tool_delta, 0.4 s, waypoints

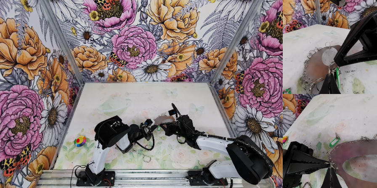R 129 798 416, -69 50 52, 72 48 50, 1. L 91 820 420, 85 16 50, 51 0 -86, 2. Camera 886, 0 76 65, 100 0 0

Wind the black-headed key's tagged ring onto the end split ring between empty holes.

R502501501506501499499 L501502500498500500498
